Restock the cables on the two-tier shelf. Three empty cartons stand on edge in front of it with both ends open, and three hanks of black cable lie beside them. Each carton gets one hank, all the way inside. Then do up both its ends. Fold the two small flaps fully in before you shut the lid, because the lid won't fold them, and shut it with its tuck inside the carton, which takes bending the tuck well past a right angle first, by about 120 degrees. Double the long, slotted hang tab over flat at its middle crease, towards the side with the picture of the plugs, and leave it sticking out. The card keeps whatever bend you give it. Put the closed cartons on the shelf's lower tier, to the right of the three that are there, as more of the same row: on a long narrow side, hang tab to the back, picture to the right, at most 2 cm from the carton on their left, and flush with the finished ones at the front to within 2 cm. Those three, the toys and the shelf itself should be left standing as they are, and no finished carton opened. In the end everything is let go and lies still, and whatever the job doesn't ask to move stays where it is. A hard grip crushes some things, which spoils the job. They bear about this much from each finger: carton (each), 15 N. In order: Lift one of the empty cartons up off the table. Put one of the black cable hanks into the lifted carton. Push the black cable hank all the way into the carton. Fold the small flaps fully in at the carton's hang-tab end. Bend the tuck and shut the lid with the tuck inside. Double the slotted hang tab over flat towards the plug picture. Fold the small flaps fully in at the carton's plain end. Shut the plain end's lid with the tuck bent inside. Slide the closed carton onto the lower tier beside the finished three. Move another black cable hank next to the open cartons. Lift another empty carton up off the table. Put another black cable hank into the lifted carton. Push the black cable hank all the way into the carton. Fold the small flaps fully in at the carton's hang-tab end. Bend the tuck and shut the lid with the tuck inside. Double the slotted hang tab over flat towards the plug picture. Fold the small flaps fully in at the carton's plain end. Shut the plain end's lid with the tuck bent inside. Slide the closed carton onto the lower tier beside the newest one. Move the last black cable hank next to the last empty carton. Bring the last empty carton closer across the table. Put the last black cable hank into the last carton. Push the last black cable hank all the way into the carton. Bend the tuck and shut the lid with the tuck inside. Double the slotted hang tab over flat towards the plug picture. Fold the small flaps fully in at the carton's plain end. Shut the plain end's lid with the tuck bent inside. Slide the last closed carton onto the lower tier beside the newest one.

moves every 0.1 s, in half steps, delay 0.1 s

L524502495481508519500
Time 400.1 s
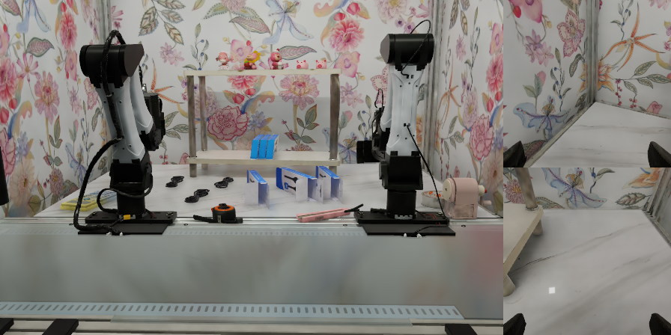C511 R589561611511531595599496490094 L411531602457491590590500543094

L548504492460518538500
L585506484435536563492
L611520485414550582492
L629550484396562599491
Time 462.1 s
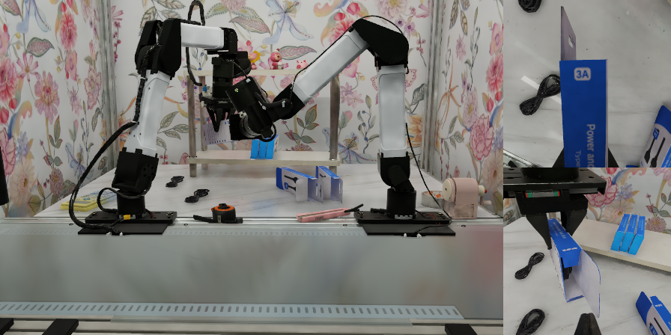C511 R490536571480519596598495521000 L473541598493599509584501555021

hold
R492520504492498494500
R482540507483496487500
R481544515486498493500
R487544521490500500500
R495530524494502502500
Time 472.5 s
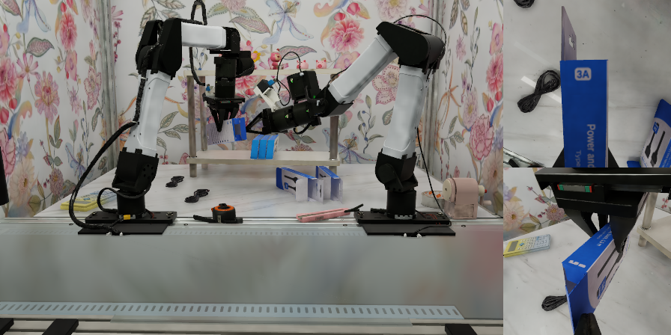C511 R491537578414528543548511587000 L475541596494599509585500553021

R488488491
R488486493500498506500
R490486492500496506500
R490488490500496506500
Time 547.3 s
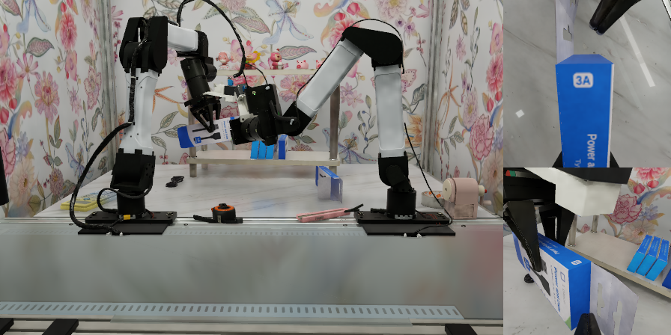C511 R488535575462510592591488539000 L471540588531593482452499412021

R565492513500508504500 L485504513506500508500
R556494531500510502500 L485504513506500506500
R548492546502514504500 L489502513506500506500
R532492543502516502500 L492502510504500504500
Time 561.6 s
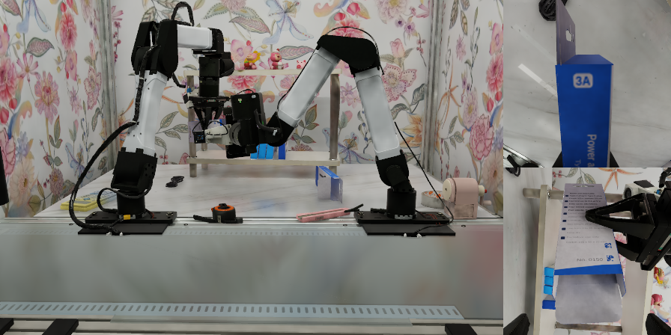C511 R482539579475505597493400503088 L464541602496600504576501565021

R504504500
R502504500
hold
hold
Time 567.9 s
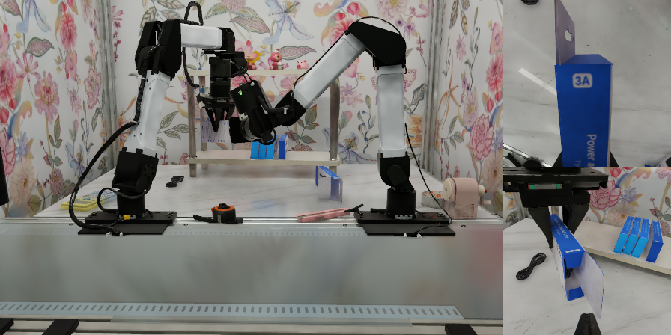C511 R489537572477517596597495524000 L473541598496600505582500557021

hold
R515496511500498504500
R529494521498494508500
R535498530498496506500
R529506531
R505514528500496498500
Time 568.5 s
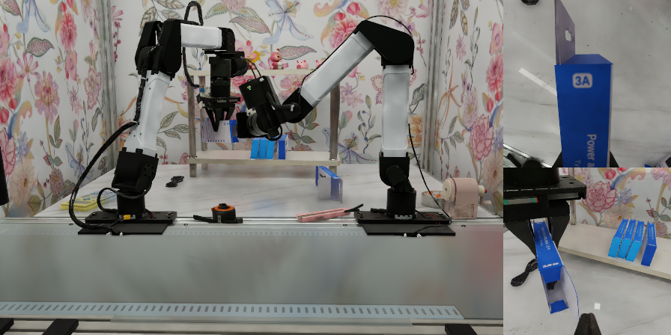C511 R494534577477516596597499523000 L473541598496600505582500557021

R491522524500498494500
R480522509500498494500
R474524497500500492500
R467518485
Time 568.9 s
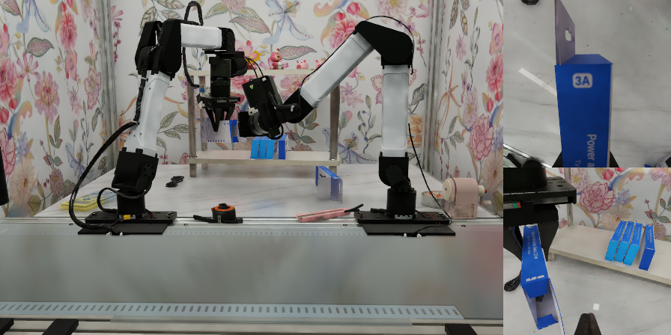C511 R494535580478517596597497523000 L473541598496600505582500557021

R469516479
R469518475500500496500
R473520477500500498500
R479522489
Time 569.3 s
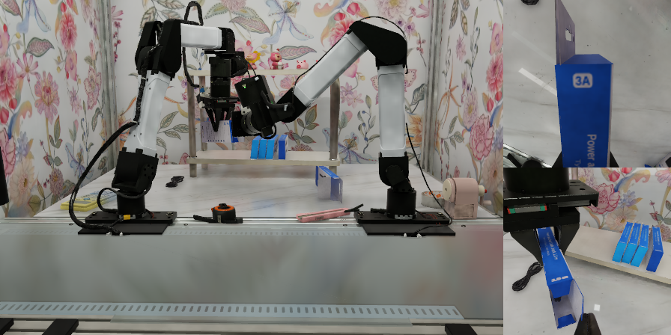C511 R489534578477516596597496524000 L473541598496600505582500557021

R482522499498500500500
R484522507
R487520513
R489522513
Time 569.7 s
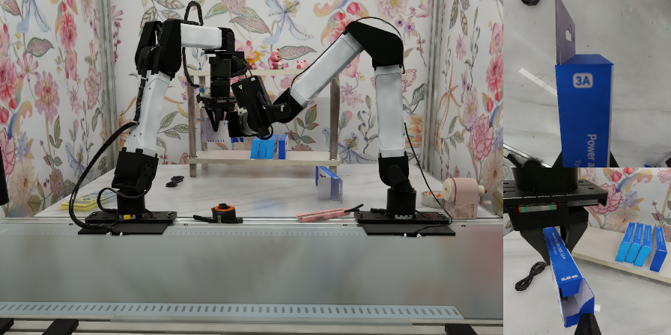C511 R488534577477516596597496524000 L473541598496600505582500557021

R491522514498500498500
R492520510
R492520506
R492518504
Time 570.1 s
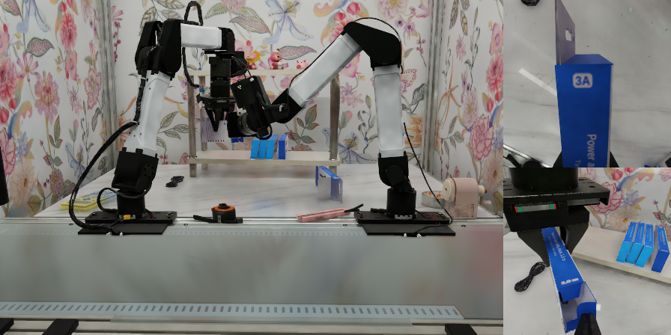C511 R487534579477517596597497524000 L473541598496600506582500557021

R492518504
R492518504
R492518504
R494516502
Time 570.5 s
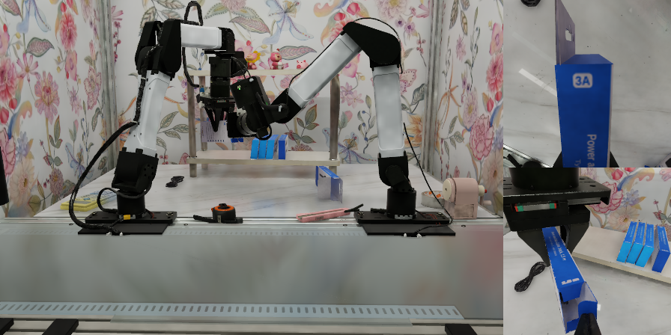C511 R487535579477517596597496524000 L473541598496600506582500557021

R498510502
hold
hold
hold
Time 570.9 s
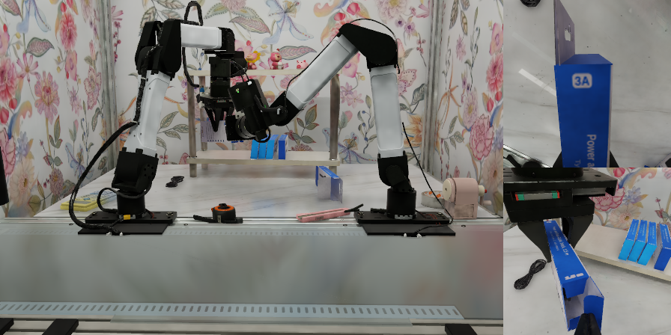C511 R486537579477517596597496524000 L473541598496600506582500557021

hold
R497502484498498500500
R495504468494494500500
R488494459494458506500
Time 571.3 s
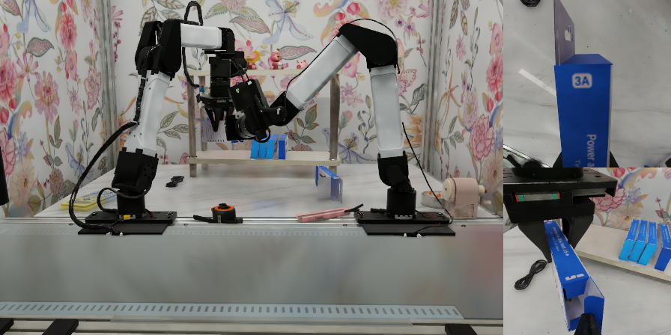C511 R486537579476517596597497525000 L473541598496600506582500557021

R486484453495422514500
R498480454497394514500
R498468462499378516500
R499470476503376514500
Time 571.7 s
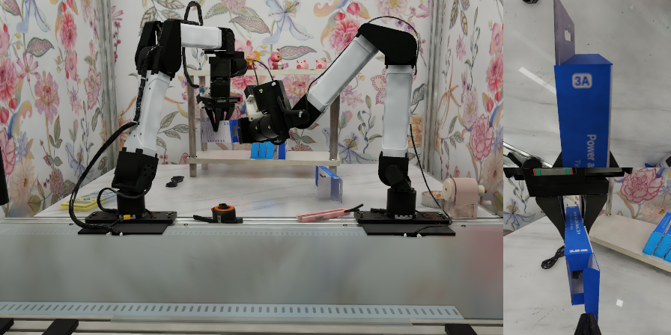C511 R489539576449522583585502552000 L473541598497600505582500557021

R497480476505376512500
R493492486504396508500
R496498492504416504500
R479502489504446502500
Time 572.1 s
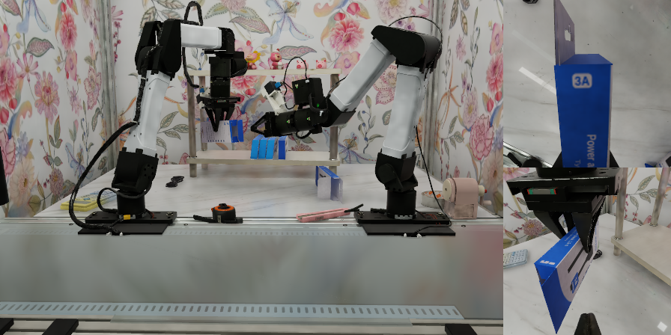C511 R496537584418519554556507582000 L473541598497600505582500557021

R465492490506472502500
R457482480508484504500
R461480480508490504500
R469482475506494502500
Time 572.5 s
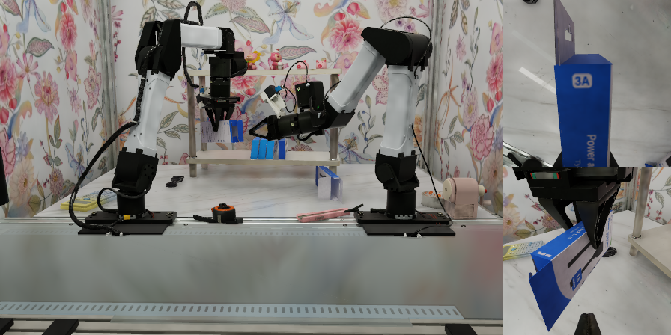C511 R493539585412520543545508589000 L473541598497600505582500557021

R473484473506496502500
R477484473504496502500
R479484475
R481484481
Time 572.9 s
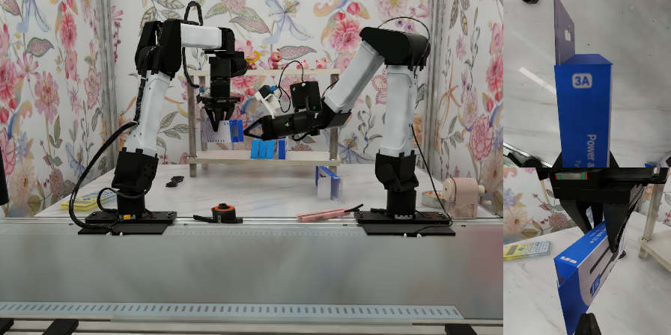C511 R490539581411520541543507590000 L473541598496600505582500557021

R481484483
R485484487
R490484490
R490484490
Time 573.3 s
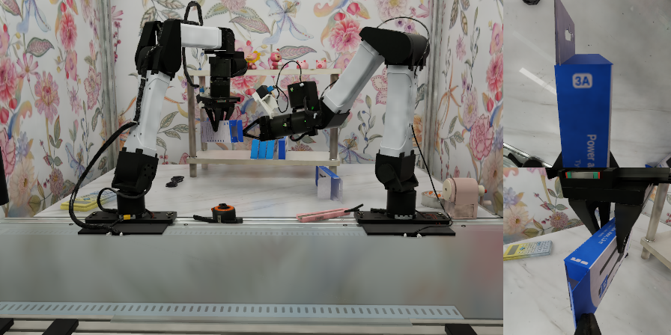C511 R489539580411520541543506590000 L473541598496600505582500557021

R490484490502496504500
R490484490502496504500
R490484490502496504500
R492486490
R494488492
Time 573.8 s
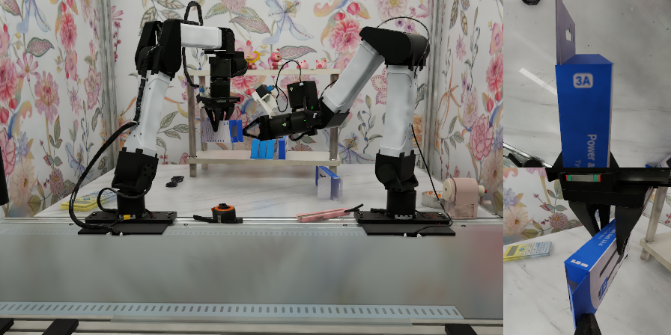C511 R488539580411519541543506590000 L473541598496600505582500557021

R494488492
R496488494
R496490494
R498492496
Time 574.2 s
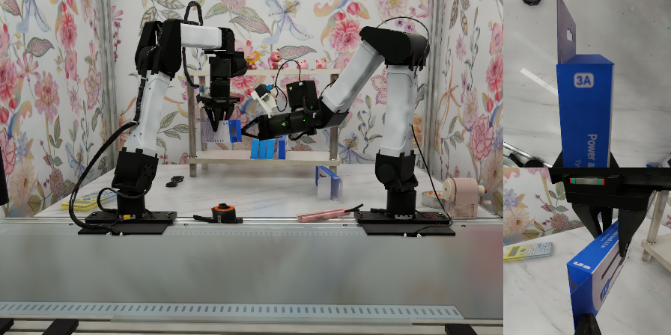C511 R488538580411519541543506590000 L472541598496600505582501557021

R500492496
R500492498
R500494498
R500496498
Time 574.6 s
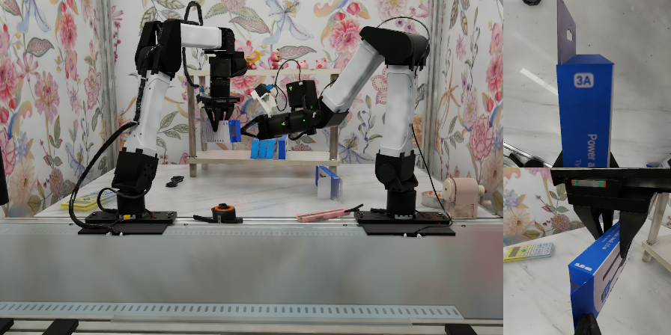C511 R488538579411519541542506590000 L472541598496600505582501557021

hold
hold
hold
hold
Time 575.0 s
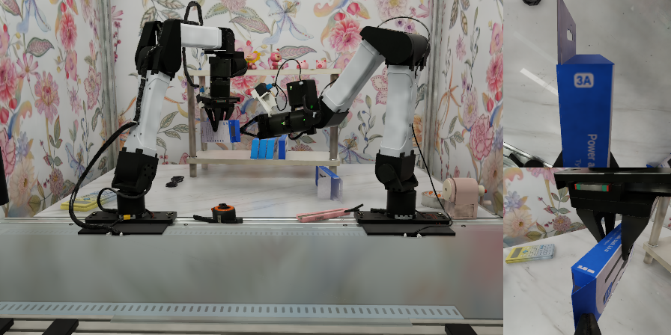C511 R487537579410518540542506591000 L472541598496600505582501557021

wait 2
R494498498502500500500
R486492497504500502500
R478494501
R472498509
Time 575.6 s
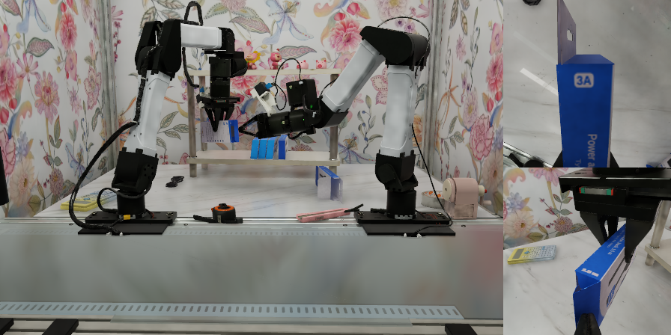C511 R486536578410517539541506591000 L472541598496600505582501557021

R473508523
R475520529500502496500
R485524529
R493526526498504494500
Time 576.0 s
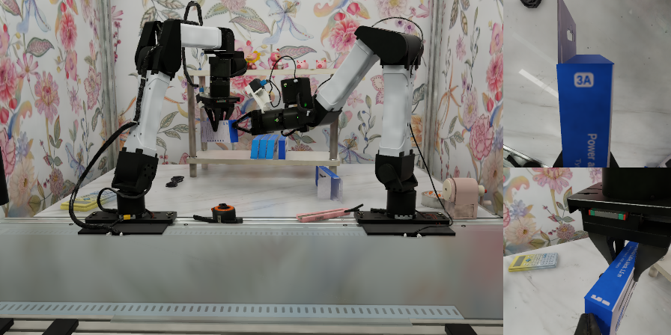C511 R482534580409514538539505592000 L472541599496600506582500558021

R525528513498512492500 L504500494
R550530500498518490500 L506500492
R558534503495544482516 L506502492
R557536515495570476516 L500500496
